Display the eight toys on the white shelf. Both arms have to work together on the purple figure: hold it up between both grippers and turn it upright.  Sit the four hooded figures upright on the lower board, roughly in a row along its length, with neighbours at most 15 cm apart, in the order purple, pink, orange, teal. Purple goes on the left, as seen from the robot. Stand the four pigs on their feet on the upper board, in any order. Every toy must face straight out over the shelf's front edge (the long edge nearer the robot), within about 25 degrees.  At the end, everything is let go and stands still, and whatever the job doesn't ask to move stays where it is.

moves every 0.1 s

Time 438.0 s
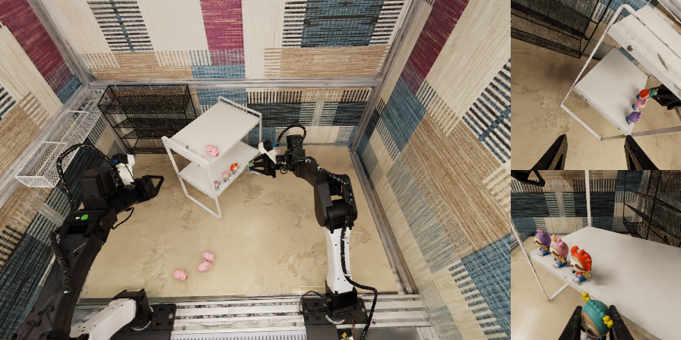C551 R494678399401514499499503600026 L422649359530548583588453495053

R499473505503496506500
R500474502503496505500
R501475499504497504500
R502475497504497504500
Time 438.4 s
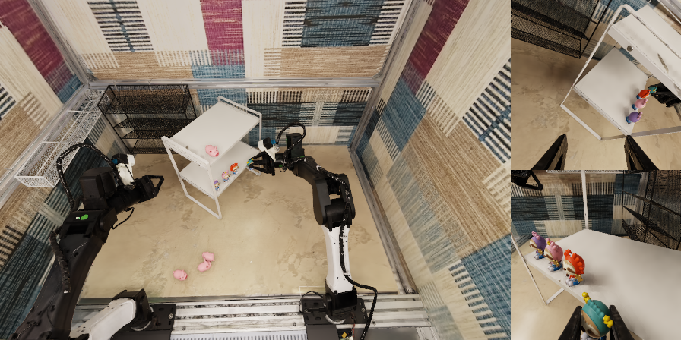C551 R493677401401512498499503600026 L422649359530548583588453495053

R502476496504497504500
R502477496504497503500
R503479495503497503500
R502480495503497503500
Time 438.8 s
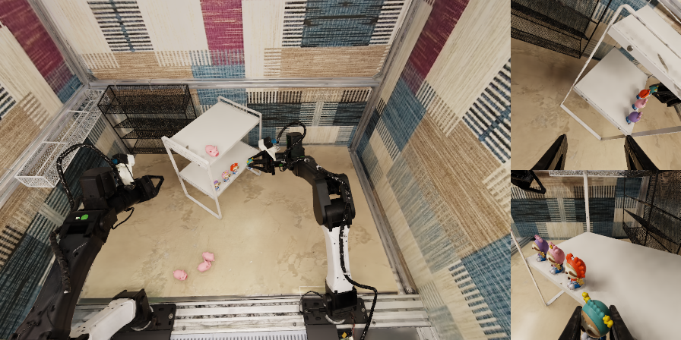C551 R493676401401510496497503600026 L422649359530548583588453495053

R502482496503498502500
R502483498504499501500
R502484499504500501500
R501486499503500500500
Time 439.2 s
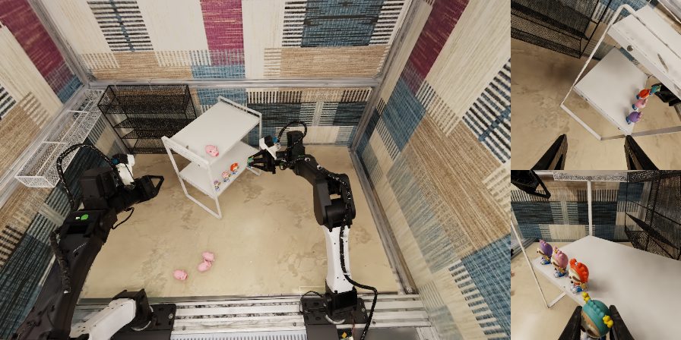C551 R494673400401509495495501600026 L422649359530548583588453495053

R501491499
R500497499
R500502499
R500505500
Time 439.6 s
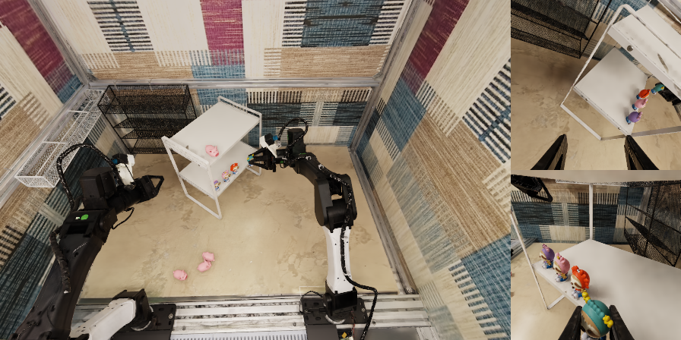C551 R494671400401509495495499600026 L422649359530548583588453495053

R500504500
R500504500
R500503501
R500503501
